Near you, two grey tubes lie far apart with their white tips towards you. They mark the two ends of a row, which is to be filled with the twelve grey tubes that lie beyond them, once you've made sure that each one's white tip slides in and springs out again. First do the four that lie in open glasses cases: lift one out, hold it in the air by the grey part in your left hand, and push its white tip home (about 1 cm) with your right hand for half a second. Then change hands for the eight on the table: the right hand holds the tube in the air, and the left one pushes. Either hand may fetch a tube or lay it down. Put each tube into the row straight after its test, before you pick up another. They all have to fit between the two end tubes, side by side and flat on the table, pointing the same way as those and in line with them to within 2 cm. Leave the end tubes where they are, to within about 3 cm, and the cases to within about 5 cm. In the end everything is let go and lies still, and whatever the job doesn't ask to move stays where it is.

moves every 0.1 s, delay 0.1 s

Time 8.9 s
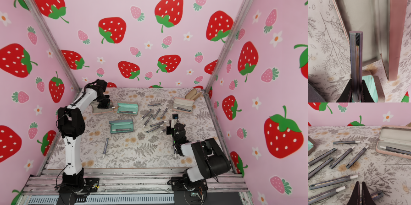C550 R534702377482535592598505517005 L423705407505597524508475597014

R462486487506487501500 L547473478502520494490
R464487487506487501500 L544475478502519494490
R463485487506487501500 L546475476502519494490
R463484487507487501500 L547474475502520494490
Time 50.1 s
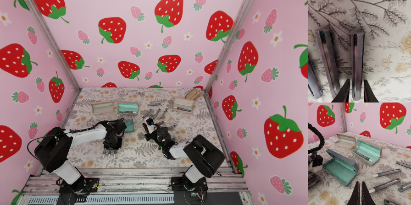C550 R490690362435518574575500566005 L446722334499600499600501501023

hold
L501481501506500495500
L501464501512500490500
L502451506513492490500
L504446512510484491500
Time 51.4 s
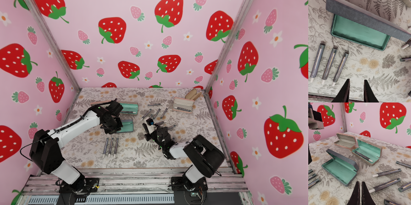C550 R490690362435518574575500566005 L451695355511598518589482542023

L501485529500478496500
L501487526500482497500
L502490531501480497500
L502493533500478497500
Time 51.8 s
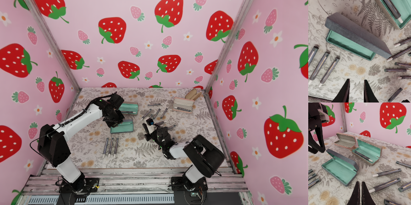C550 R490690362435518574575500566005 L453691364511597520578479558023

L502494529500482497500
L501498533501480496500
L501502534501478496500
L502501530501482497500
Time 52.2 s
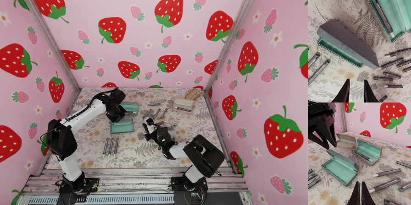C550 R490690362435518574575500566005 L454691373511597522568477570023

L502506533502480497500
L502509536502478496500
L502506531503481496500
L502509536503480496500
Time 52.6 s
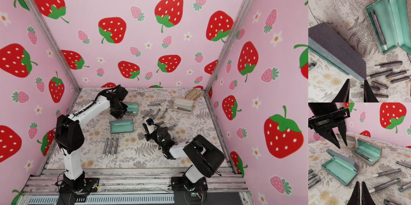C550 R490690362435518574575500566005 L455694382509597523554476581023

L503511538503478495500
L503506534504482496500
L502510532503481496500
L501509529503482496500
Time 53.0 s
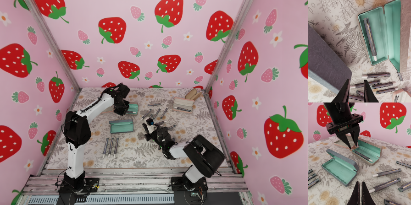C550 R490690362435518574575500566005 L457698392508596526538473588023

L502507531503482496500
L500506524503485497500
L499507519502487498500
L499507515502488498500
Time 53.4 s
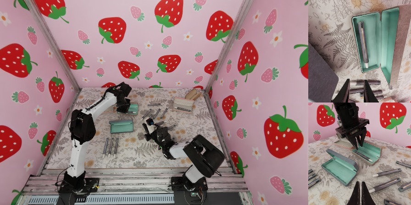C550 R490690362435518574575500566005 L458702398507596528525472593023

L500507516503489498500
L499508515502490498500
L499507514502491498500
L499505514503491498500
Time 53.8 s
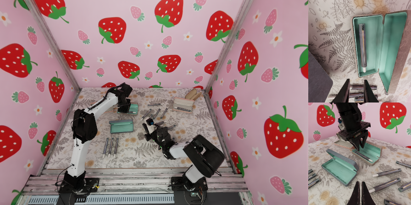C550 R490690362435518574575500566005 L458705401505596528517471594023

L499505514503491498500
L499505514503492498500
L499504512502494499500
L499502510502495499500
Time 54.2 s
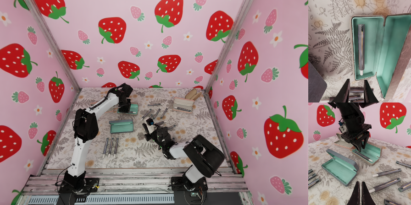C550 R490690362435518574575500566005 L458707403505596529511471595023

L498499509502496499500
L498498507502497499500
L498498507502497499500
L498498507502497500500
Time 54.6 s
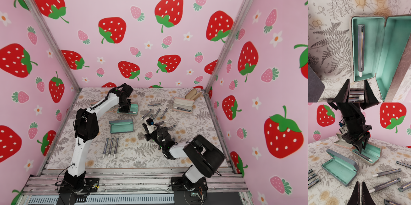C550 R490690362435518574575500566005 L458707403505596529509471595023

L499499507
L499500504
L499502501
hold
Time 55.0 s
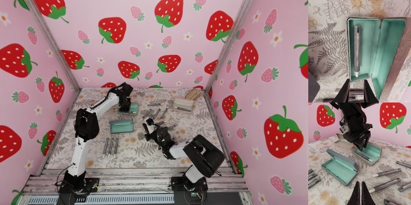C550 R490690362435518574575500566005 L458706405504595531507469595023

hold
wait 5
L500509503
L500515505498501500500
L500519507
